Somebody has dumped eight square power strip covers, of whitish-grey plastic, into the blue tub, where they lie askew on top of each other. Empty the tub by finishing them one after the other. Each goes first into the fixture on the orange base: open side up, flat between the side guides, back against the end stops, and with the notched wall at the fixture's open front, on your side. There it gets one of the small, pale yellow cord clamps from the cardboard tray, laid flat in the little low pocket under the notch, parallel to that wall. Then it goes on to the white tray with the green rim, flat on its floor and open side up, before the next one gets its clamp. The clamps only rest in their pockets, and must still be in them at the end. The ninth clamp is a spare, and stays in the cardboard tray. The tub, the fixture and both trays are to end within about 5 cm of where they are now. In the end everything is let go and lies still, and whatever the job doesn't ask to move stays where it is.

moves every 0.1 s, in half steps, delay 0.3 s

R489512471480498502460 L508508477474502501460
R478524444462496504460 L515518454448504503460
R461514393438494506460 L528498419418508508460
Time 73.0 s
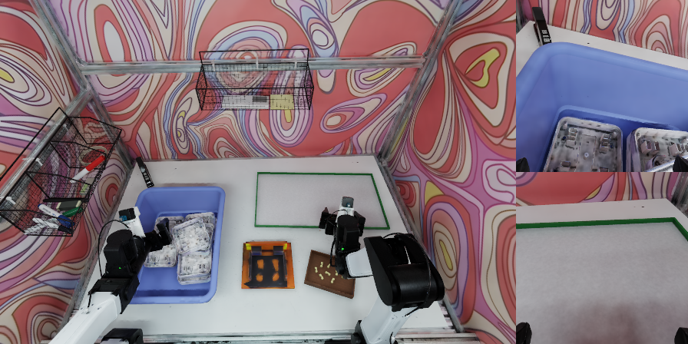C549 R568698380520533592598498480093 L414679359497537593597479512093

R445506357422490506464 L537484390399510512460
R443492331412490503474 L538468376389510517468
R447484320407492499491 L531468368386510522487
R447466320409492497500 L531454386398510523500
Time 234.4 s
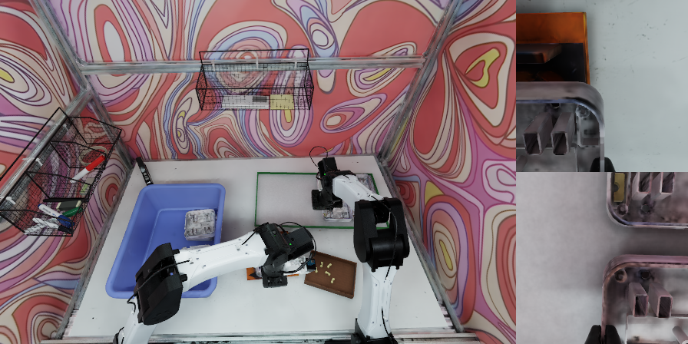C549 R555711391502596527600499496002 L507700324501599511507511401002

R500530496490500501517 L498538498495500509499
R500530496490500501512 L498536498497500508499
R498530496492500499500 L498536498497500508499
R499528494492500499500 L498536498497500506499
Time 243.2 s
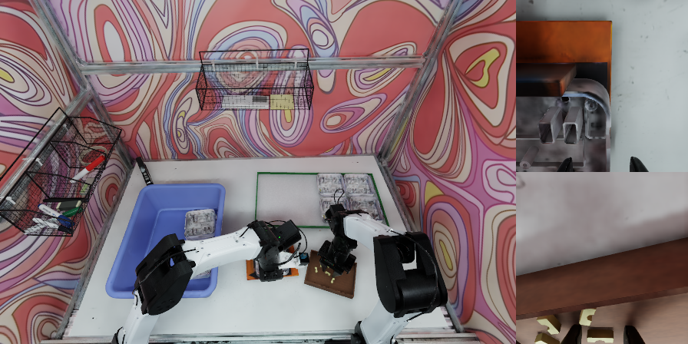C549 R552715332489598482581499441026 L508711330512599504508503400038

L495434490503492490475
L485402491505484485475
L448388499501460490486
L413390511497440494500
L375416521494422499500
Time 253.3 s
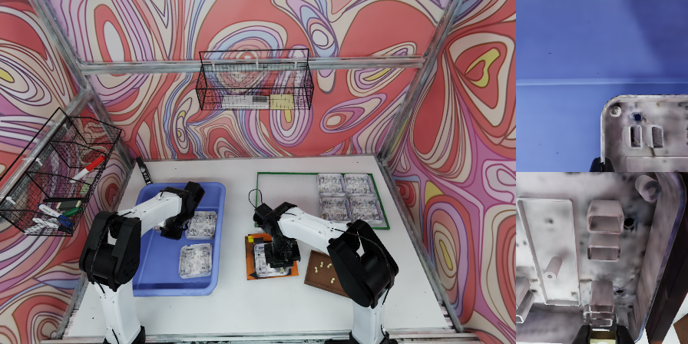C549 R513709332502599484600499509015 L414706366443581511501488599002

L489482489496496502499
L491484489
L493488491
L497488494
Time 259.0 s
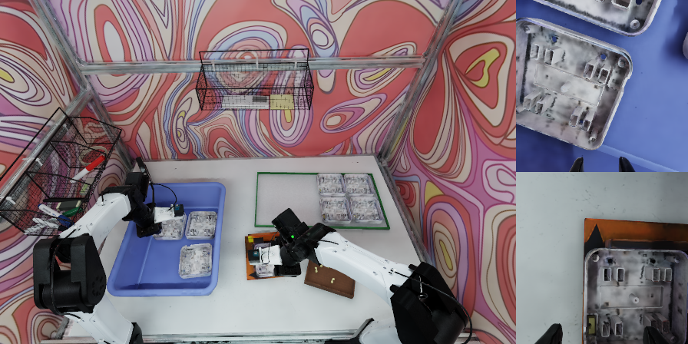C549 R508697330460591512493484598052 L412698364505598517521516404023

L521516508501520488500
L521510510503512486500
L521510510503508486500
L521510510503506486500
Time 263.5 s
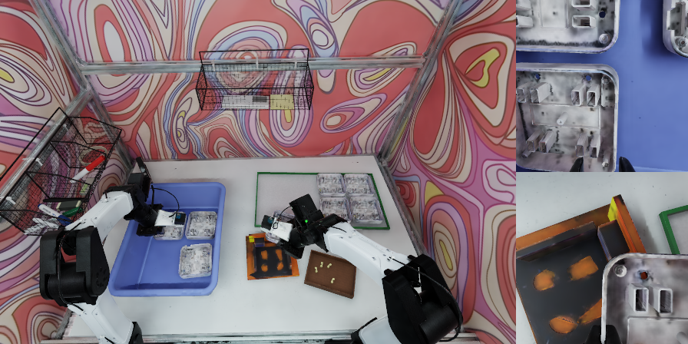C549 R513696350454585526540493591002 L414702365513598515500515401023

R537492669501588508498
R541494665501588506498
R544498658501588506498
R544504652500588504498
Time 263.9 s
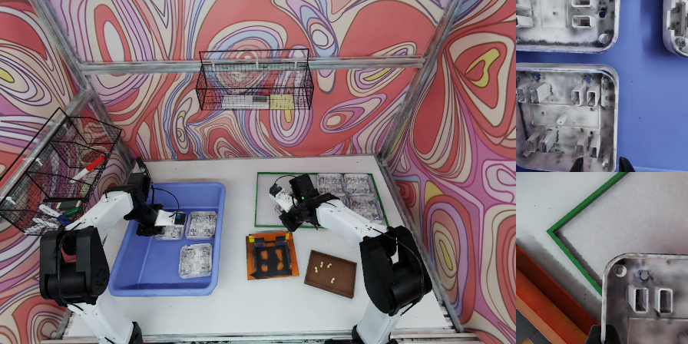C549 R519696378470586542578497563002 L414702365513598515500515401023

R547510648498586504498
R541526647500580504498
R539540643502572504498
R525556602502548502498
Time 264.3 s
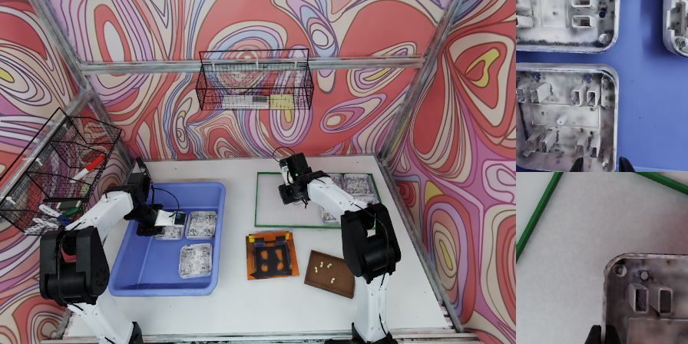C549 R523696400484585550595500530002 L414702365513598515500515401023

R513564565500526498498
R509546527498512496498
R504520522502506498498
R504500520506504497498
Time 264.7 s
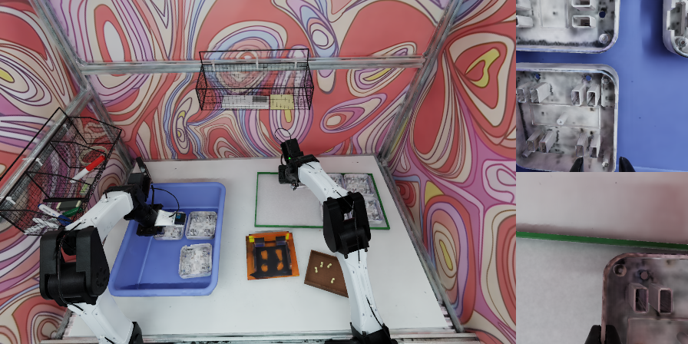C549 R527703421499585552600502499002 L414702365513598515500515401023

R502494520508504497498
R504498520508502497498
R504500518508502497498
R502502516506502497498
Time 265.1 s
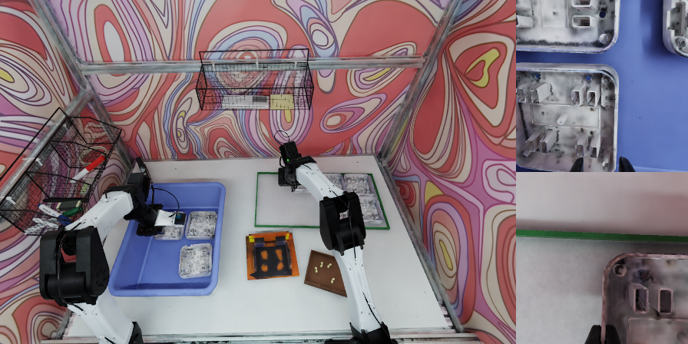C549 R527706422500586551600502498002 L414702365513598515500515401023

R502502516506502499498
R499502512
R499500506
hold
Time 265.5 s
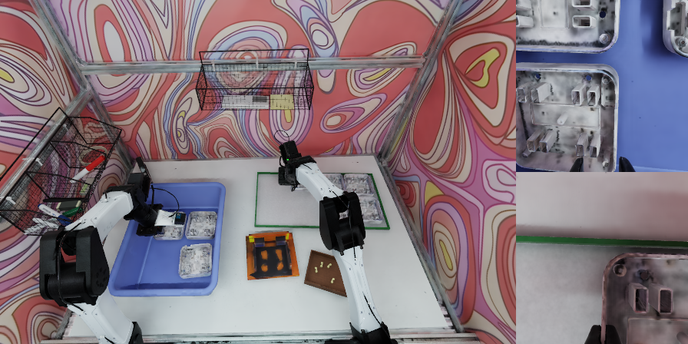C549 R527706423501585552600501497002 L414702365513598515500515401023

hold
hold
hold
hold
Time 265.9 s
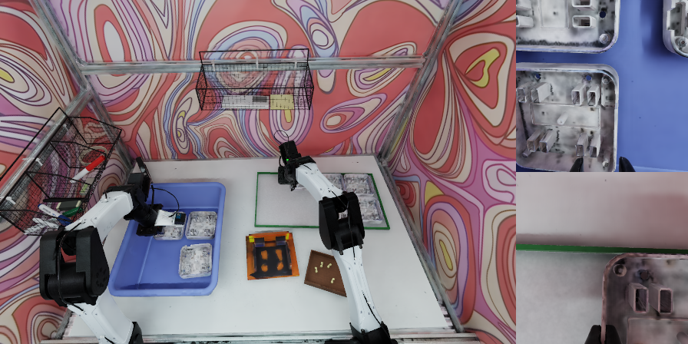C549 R527706424501584554600501496002 L414702365513598515500515401023

R501520494496500498498 L500516498496500500500
R501538490494498497498 L500530496492500499500
R501554488490498497498 L499548492486502499500
R502568484487498495498 L499566488482502498500
R502566482485500495498 L499576486478502498500
R502556484487500495498 L500574484480500498500
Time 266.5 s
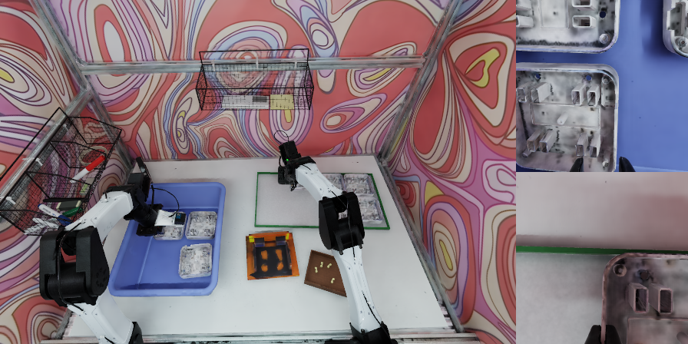C549 R527707424501585553600501496002 L414702365513598514500515401023

R501542486490498497498 L501560486482500498500
R501538486492498497498 L501550488486502497500
R503536486492498497498 L501538492490502499477
R503536486492498497498 L501530494492502499477
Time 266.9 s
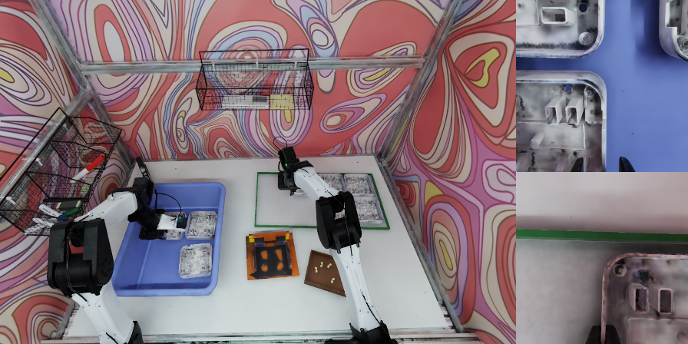C549 R527714423502587550600499496002 L414710363514599506500506400023

R501536486492498497498 L502524496494500499492
R501536486492498497498 L501524494492500499500
R503536486492498497498 L501524494492500499500
R501536486492498497498 L501524494492500499500
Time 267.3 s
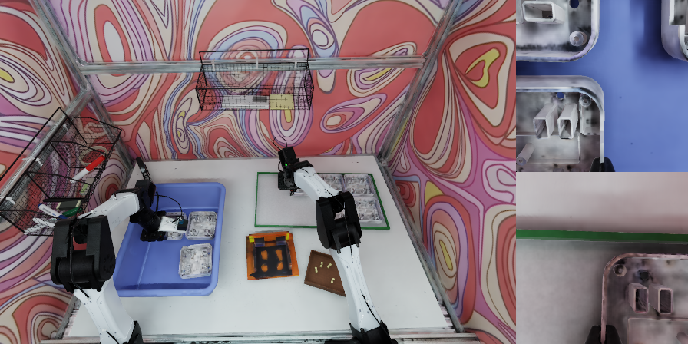C549 R527714423502587550600499496002 L414712363514599504500504400002

R501534486492500497517 L501524494492502499500
R501534486492500497517 L501524494494500499500
R501532486492500497512 L501524494494500499500
R509530485490500497500 L501524494494500499500
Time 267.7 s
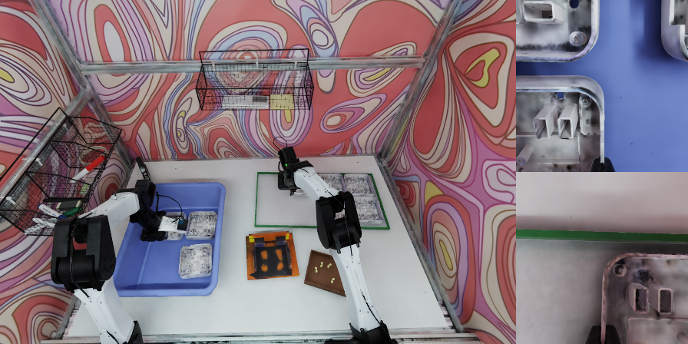C549 R527715423503587550600499496005 L414712363514599503500504400002

R509528485490500497500 L501524494494500499500
R507528485490500497500 L501524494494500499500
R507522487492500499500 L501524494494500499500
R507514487494500499500 L501524494494500499500
R505492491498500500500 L503500494502500500500
R505470493502500502500 L506476495508500499500
R504438496506498503500 L511440485512498501500
R500406496510496503500 L516404476516496502500
R507384471506486501510 L529362469510492503500
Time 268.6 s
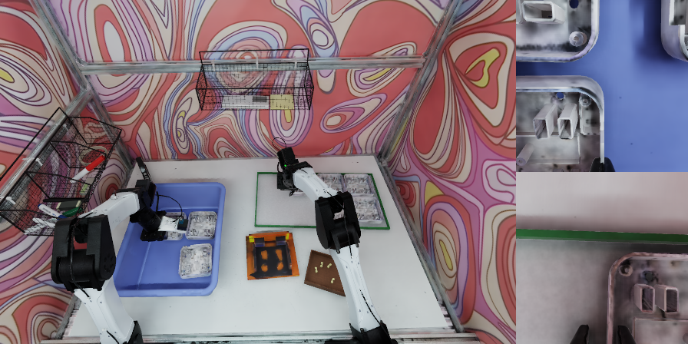C549 R526715423502586551600499496017 L414712363514599504500504400002

R514362444502476500510 L538342462502488504500
R529360407498464498506 L561344470503482506500
R539370385496458498500 L574352478507476505500
R546400365489454495500 L602390472509472505500
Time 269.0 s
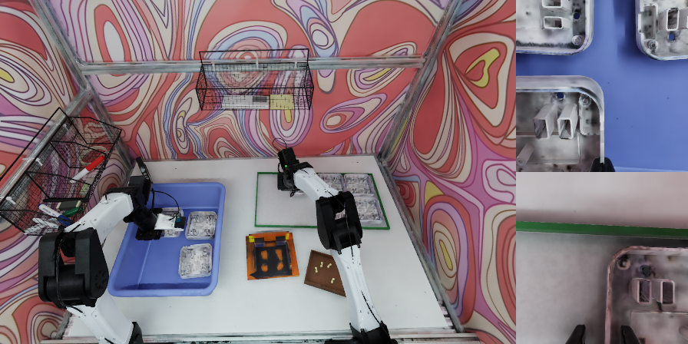C549 R528712419502587549600498500026 L417696359512599510502509400002

R546424359487454493500 L622420469513468505500
R543442353485452491500 L636454458511468505500
R543450347485452489500 L638468456511468505500
R545450347485452489500 L636472456513468505500
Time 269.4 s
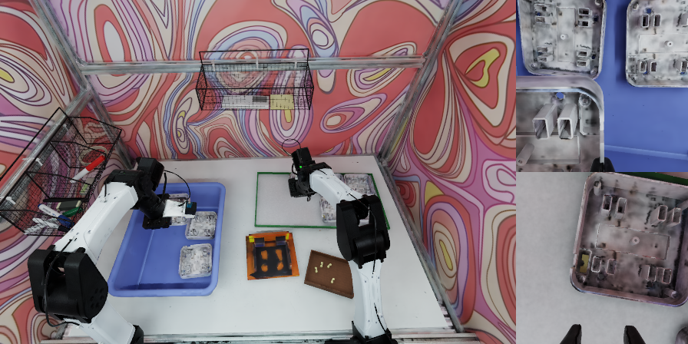C549 R536702402499590543599494515027 L430680358509599514508513401002

R547450348487452489500 L634474458513468505500
R547452348487452489500 L637478460513470505500
R547456346487452487500 L639486462509470505500
R545462351489452487500 L643494465510472503500
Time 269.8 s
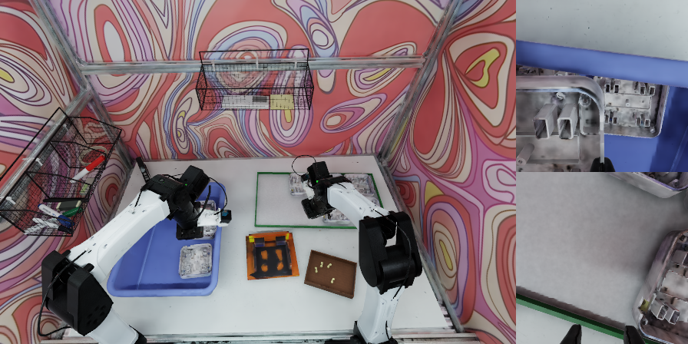C549 R547700374499595530592489537027 L458676346505599516513515402002

R547470354490452485500 L650496469512474499500
R546490365494458484500 L646524473514480495500
R544510375497462486500 L642550475513484493500
R530520400497474490500 L610572473508496495500
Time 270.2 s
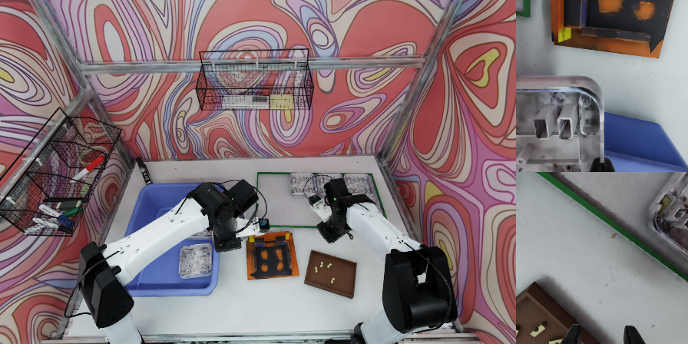C549 R556698351501597523582486556027 L483677338501599517519516403002

R521522426498484496500 L590580473503506494500
R506504461502490500500 L566564473499514492500
R501490486504494502500 L549558467495518494500
R496478502508494503500 L537546468494516497500
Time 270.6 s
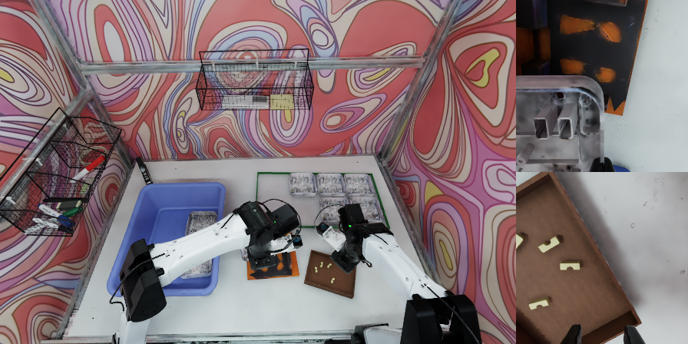C549 R563704333505598518573484567027 L501689331500599516518516403002

R494476505508496503500 L529538471496514498500
R494476503508496503500 L522526480498512498500
R494476501506498503500 L516518484500510498500
R494480501504498504500 L515514490500508500500
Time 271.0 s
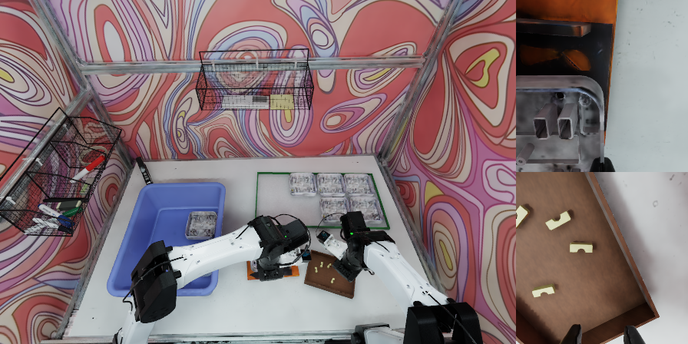C549 R563705331506598517572484568027 L505697327500599512512512401002

R496486500 L513512491
R496490500 L513508493
R496492500 L514502495
R498496500 L514500495
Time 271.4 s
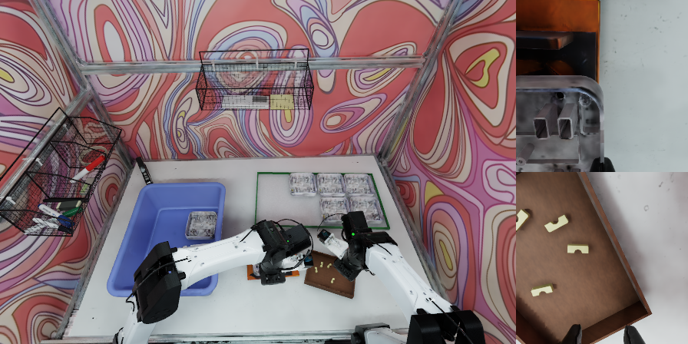C549 R563703331505598520571482568027 L506700325500599511509511401002

L512500495
L512500497
L512500497
L508500499
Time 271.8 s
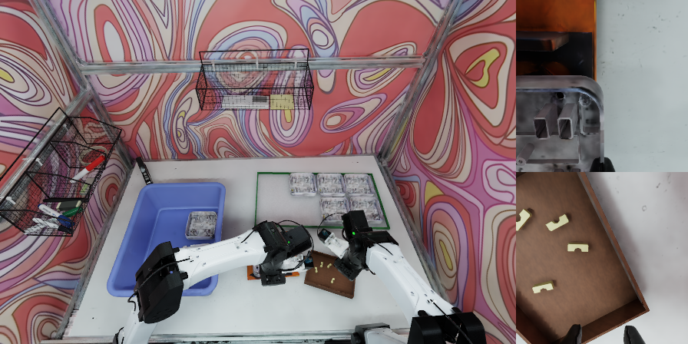C549 R563702331505598520571482568027 L506700325500599511509511401002

L506500501
L504498504
L502498502
hold
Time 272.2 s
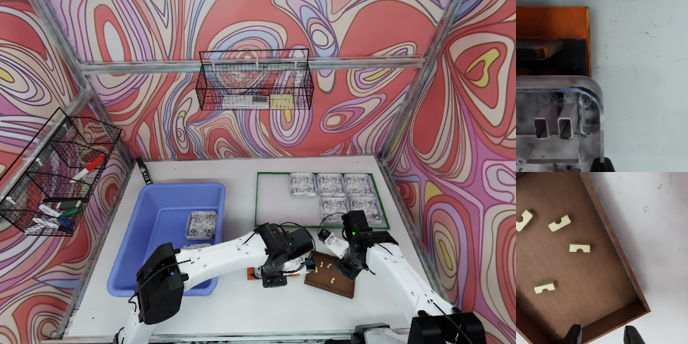C549 R563702331505598520571483568027 L507700324501599512507511401002

L502496502
L502496502
L502496502
L502496502
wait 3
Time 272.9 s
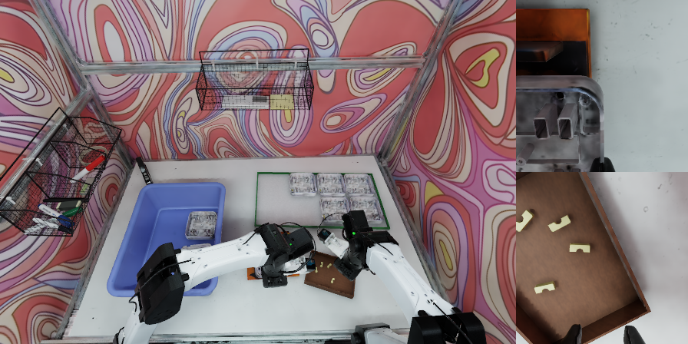C549 R563702331505598520571483568027 L507700324501599512507512401002

hold
L502504502
L504508502
L504512504
L504516504
L502516502
L502516502
L500514500
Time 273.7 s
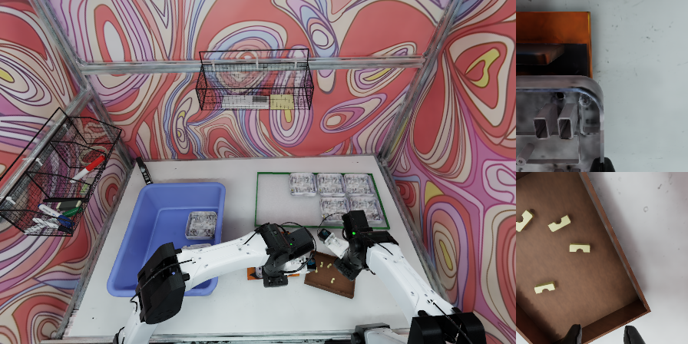C549 R563702331505598520571483568027 L508701324501599512507512401002

L496514498
L494514499
L492514497
L492514497
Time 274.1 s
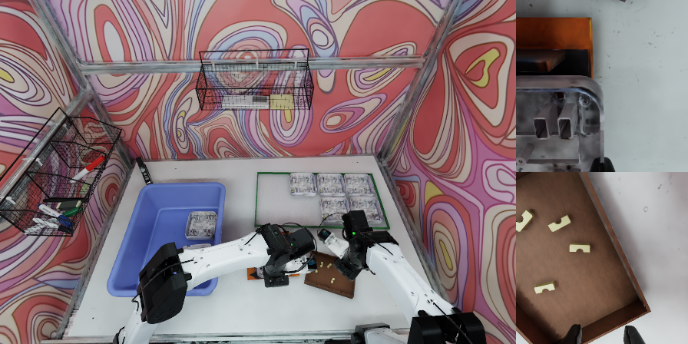C549 R563702331505598520571483568027 L509701325502599512507512401002

L492514497
L492512497
L494510499
L496506498
hold
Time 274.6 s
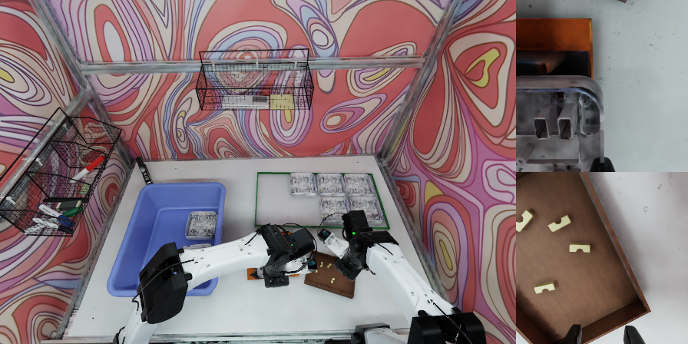C549 R563702331505598520571483568027 L509702325501599512507512401002

hold
hold
hold
L510498503500504498500
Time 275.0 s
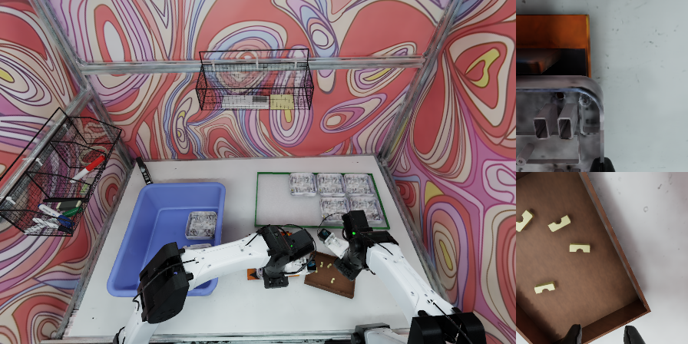C549 R563702331505598520571483568027 L508703325501599512507512401002

L521496504501508492500
L523498506499506490500
L523496506497504486500
L521494508494504482500
L525490506492504479500
L523494508489504475500
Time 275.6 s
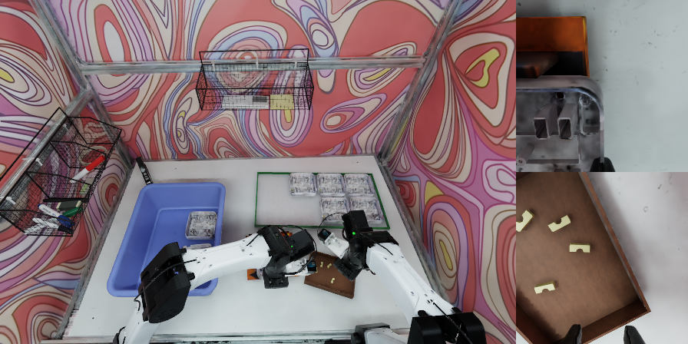C549 R563702331505598520571483568027 L509704325501599511506511401002

L521492510489504475500
L513494513490504477500
L508496515490502479500
L503498514492502485500
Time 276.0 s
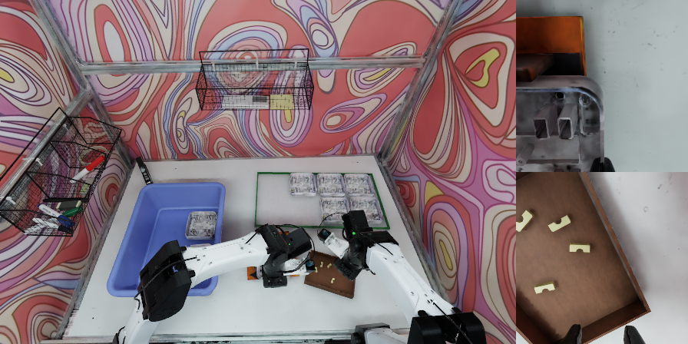C549 R563702331505598520571483568027 L508706325505600506506506400002

L499500512497500490500
L501492508499500492500
L502488504
L502484504
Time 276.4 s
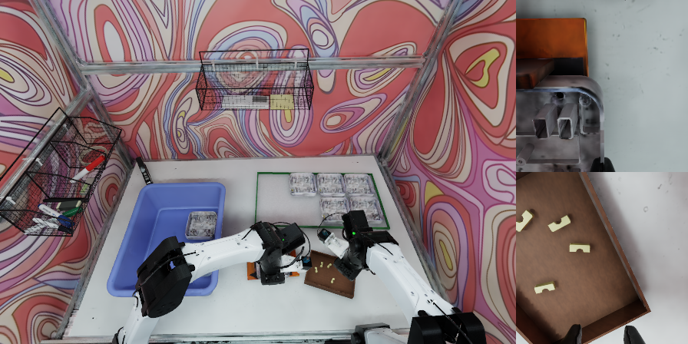C549 R563702331505598520571483568027 L508709327510600501506501400002

L503482506
L502482504
L502482504
L502482504
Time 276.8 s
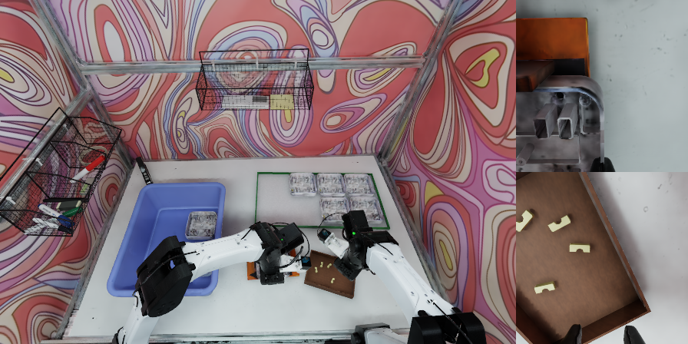C549 R563702331505598520571483568027 L508710327510599501506500400002

L502484504
L502484504
L502486504
L502488502
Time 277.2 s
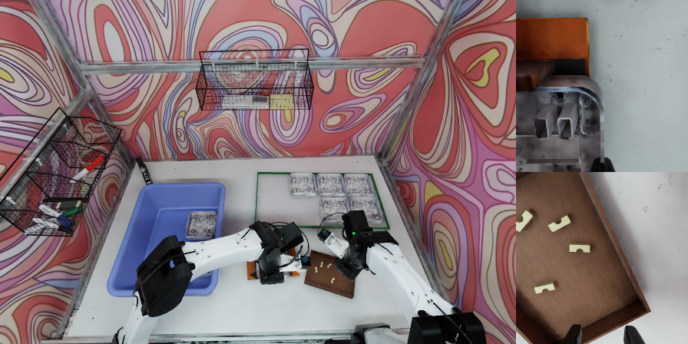C549 R563702331505598520571483568027 L508709327511599500506499400002

L502494500
hold
hold
hold
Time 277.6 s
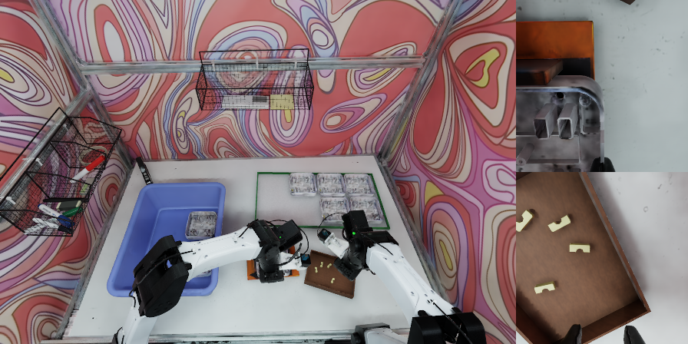C549 R563702331505598520571483568027 L508707327512599501507500400002

L503506510504500500500
L504510520506500499500
L501514526506500501500
L499518530506500501500
L499522526506500503500
L500524522504500504500
L500524518504500504514
L500524516504500504508
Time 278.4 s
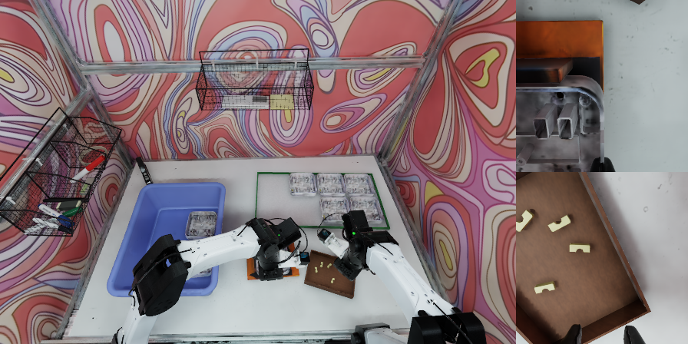C549 R563702331505598520571483568027 L508707329513599502507501400002

L499524512502500504506
L496526502499500506500
L495524492495500507529
L495524486493502507529
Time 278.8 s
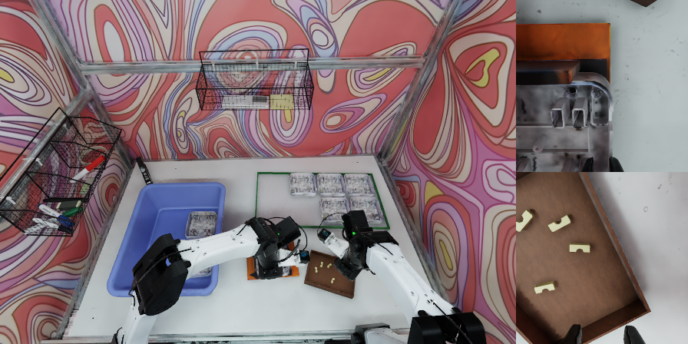C549 R563702331505598520571483568027 L508707331514599503507502400009

L497522486493502507515
L499520488495502507500
L501494488498500500500
L503470490503498494500
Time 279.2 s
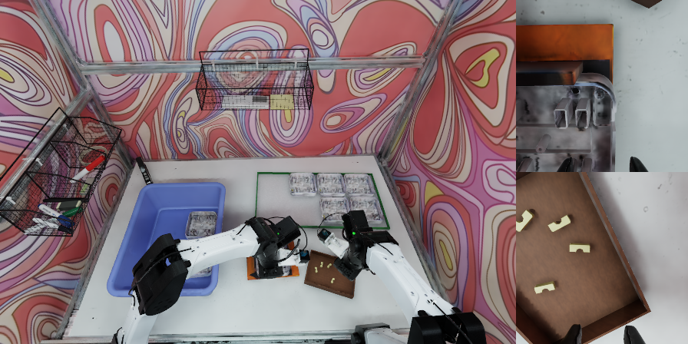C549 R563702331505598520571483568027 L508707330514599503506502400037

L493434491505488489475
L483406492507480487475
R487504495498494500500 L442400502505456491486
R475510492496486498500 L401412512500434498500
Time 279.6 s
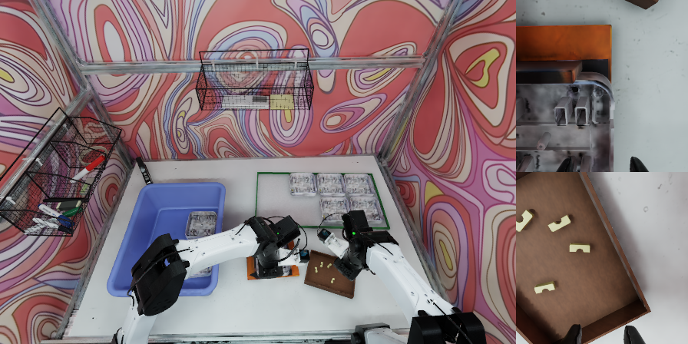C549 R563702331505598520571483568027 L508703330517598505507503400027

R454518487490476499500 L364436522496416502500
R440526482488468497500 L345454534494406503500
R446524481488470497500 L339466535494404505500
R456520484490476497500 L340468530494404505500
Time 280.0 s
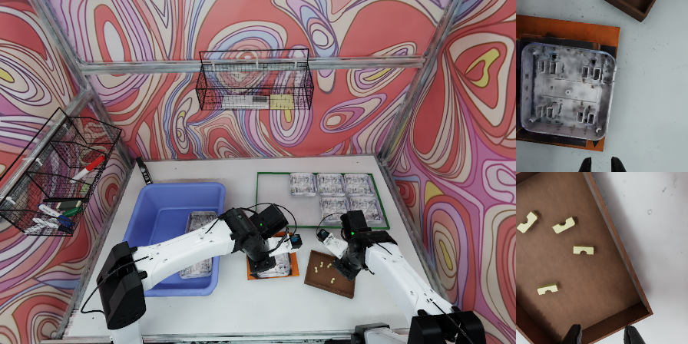C549 R560703331504598519568484572027 L498684331524596512531504405014

R475512491494486499500 L344468530496406504500
R487508495498492498500 L344468526496408504500
R494502499 L344470526496408504500
R494502499 L344470526496408504500
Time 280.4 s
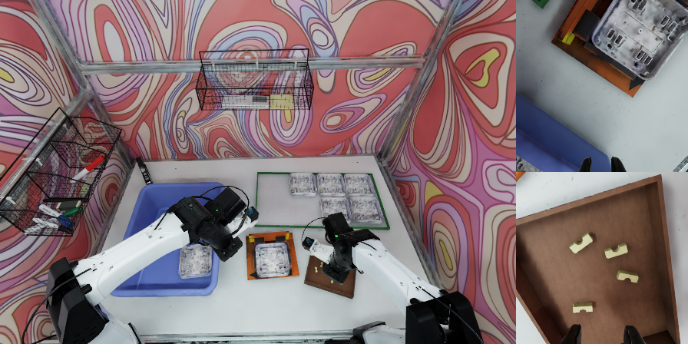C549 R553707328503599512557488581027 L473674337519596522571502430014

R494500499 L350470527498412504500
R496502498 L356468529500416504500
L389468531502434504500
L417468533506452503500
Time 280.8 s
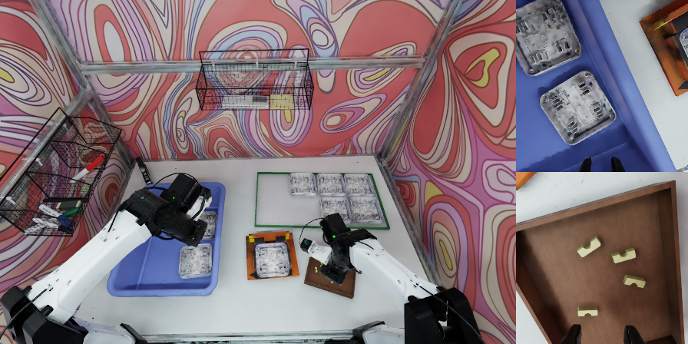C549 R552707328503599512556488582027 L448667343509595529595500470014

L454482521504472504500
L475496513500484504500
L489502507498492504500
L493502507500494504500
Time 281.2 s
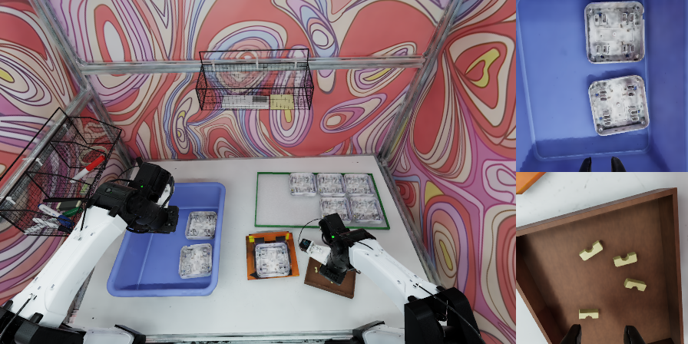C549 R552707329502599513555488582027 L433661347501594533600499498014

L493502509500494504500
L493502509500494504500
L493502509500494504500
L495502507
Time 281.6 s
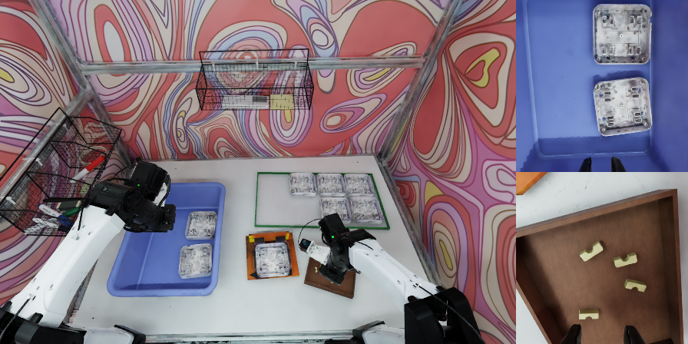C549 R552707329502599513555488582027 L433661347501594533600499499014

L497504506
L498506504
L500504502
hold
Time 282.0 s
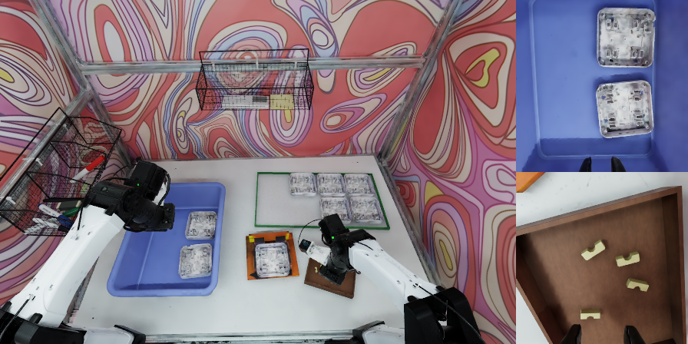C549 R552707328503599513555488582027 L432661347499594534600501501014

hold
hold
R500512498492504499500 L504516504495470494513
R502524498486508497500 L507532509491440489513
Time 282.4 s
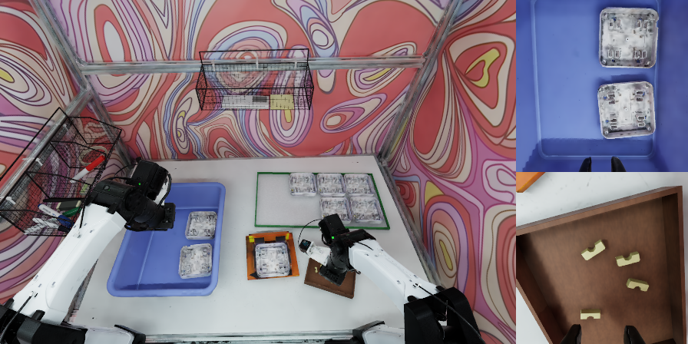C549 R552707328503599513555488582027 L432661348498594533600501502014

R501536492477508494500 L515552513484418486508
R503540492477508494500 L522562514482410482500
R503532494481508494500 L528562515484410478500
R502526496483506496500 L530560517488410477500
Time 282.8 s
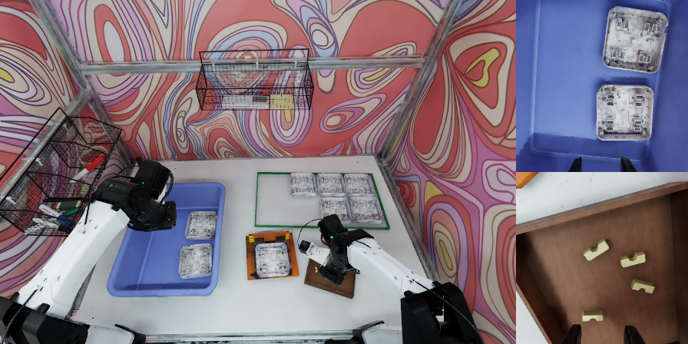C549 R552710327505600506556492583027 L432666349495596528597499523026

R500514502490504497500 L534560519491412473500
R499506506496504498500 L538564520491412471500
R499498510 L540568520491414469500
R499498510 L538574516491414467500
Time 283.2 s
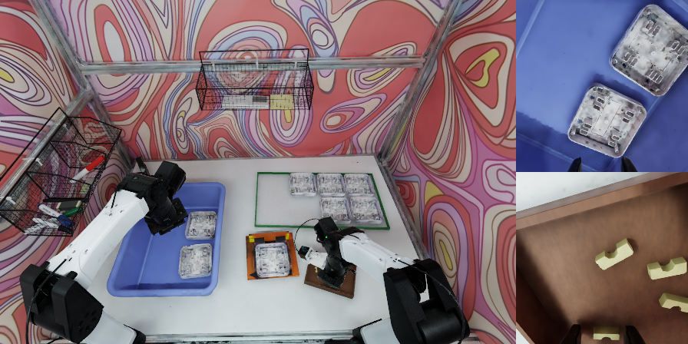C549 R553716324508600495557499582027 L434675353493598517577495563026

R497498510 L536578516492412465500
R497498510 L536576516494412464500
R499498508 L532574519498412464500
R500500504 L528574519499414466500
